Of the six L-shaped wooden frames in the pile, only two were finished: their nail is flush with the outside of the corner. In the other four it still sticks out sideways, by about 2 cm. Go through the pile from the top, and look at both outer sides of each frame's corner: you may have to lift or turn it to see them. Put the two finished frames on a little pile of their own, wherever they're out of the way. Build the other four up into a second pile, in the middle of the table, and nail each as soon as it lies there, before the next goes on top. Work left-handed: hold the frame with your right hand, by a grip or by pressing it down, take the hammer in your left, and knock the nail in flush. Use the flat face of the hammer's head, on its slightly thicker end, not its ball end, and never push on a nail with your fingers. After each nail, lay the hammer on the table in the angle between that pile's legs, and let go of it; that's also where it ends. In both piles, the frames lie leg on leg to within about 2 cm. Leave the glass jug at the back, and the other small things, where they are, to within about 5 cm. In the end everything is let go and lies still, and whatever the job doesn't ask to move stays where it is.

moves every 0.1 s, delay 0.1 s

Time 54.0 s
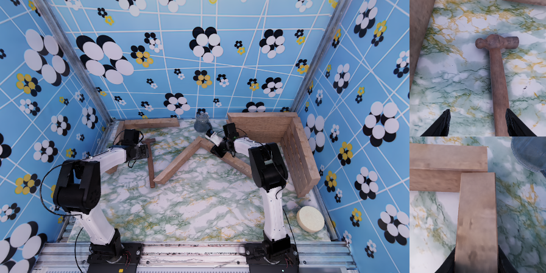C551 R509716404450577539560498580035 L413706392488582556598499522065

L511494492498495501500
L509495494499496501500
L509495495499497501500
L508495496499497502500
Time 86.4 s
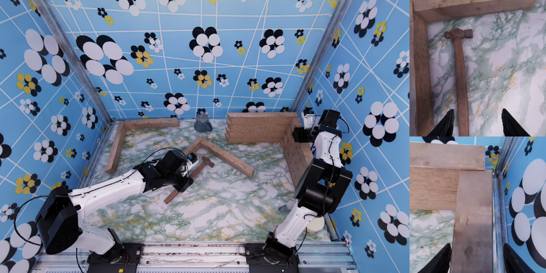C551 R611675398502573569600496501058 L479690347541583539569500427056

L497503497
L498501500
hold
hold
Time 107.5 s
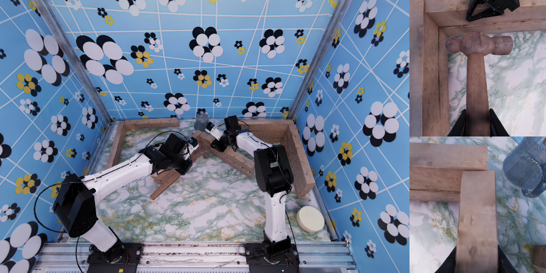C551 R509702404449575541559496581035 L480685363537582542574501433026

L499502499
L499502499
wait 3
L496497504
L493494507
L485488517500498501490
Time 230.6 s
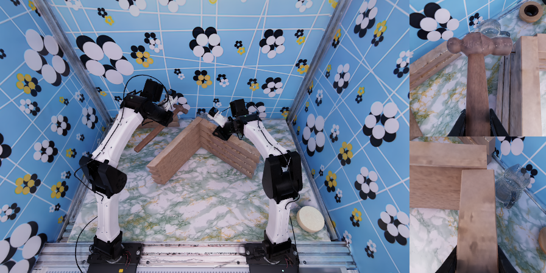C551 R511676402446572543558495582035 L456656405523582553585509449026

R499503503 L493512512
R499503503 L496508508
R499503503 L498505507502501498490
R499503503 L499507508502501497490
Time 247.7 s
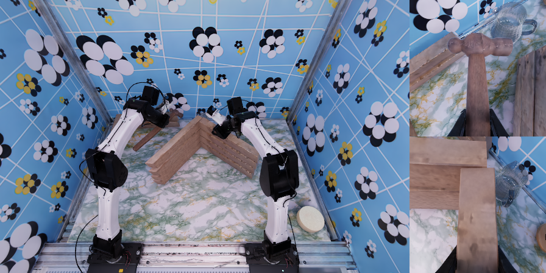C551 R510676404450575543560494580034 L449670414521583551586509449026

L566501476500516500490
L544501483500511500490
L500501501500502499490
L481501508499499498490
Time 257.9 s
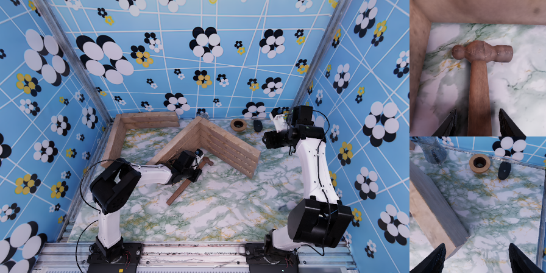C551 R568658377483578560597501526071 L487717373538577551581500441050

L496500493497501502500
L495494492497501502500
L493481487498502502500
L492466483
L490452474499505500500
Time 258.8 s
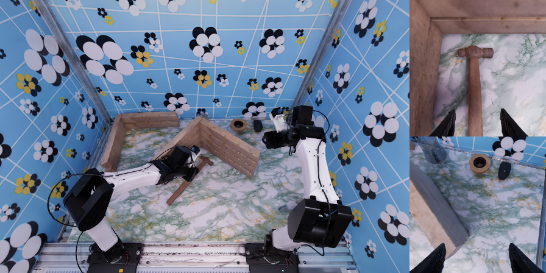C551 R568658377483578560597501526071 L483698363540577549578500437054

L482483447492511508505
L485490458493509507500
L486496466494507506500
L490502477495505505500
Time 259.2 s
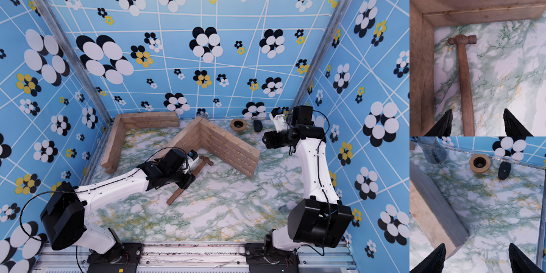C551 R568658377483578560597501526071 L480690351541581543572500431060

L492505484496504504500
L494505488497504503500
L496504490498503502500
L497503491498503501500
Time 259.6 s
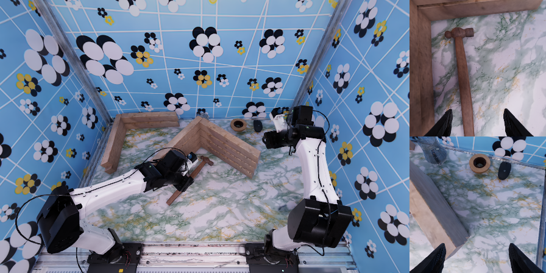C551 R568658377483578560597501526071 L479690348539583541571501430060

L497503492498503501500
L498502493
L499501495
L500500497
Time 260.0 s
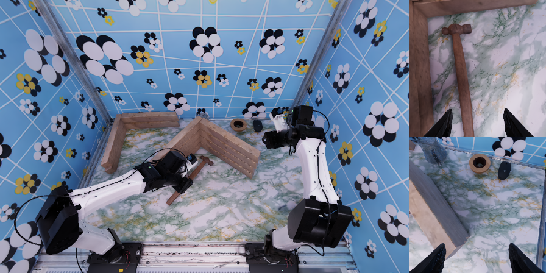C551 R568658377483578560597501526071 L478690346539584539570500428060

hold
hold
hold
hold
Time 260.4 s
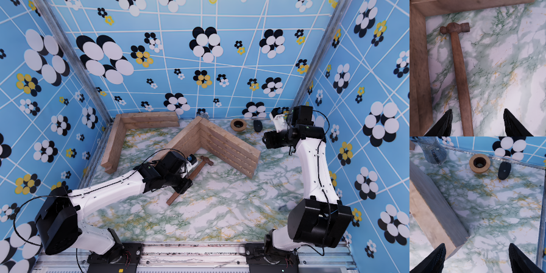C551 R568658377483578560597501526071 L478691346539584538569500428060

hold
hold
hold
hold
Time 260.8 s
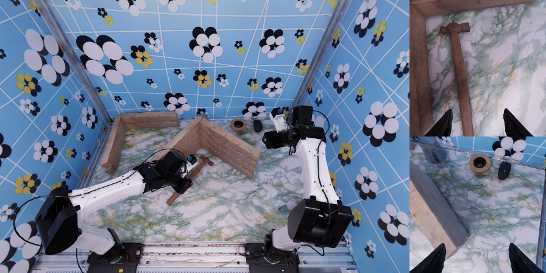C551 R568658377483578560597501526071 L478691346539584538569500428060

hold
hold
hold
hold
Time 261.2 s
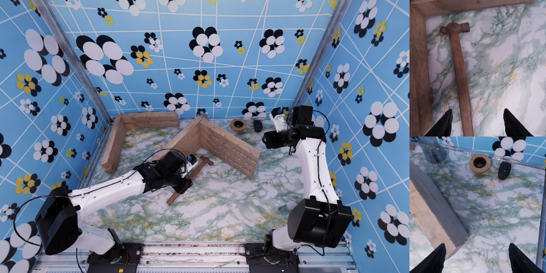C551 R568658377483578560597501526071 L478691346539584538569500428060

hold
hold
hold
hold
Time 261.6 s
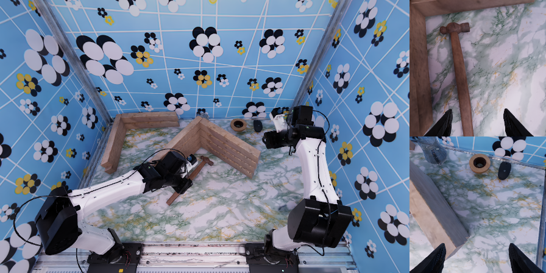C551 R568658377483578560597501526071 L478691346539584538569500428060

done
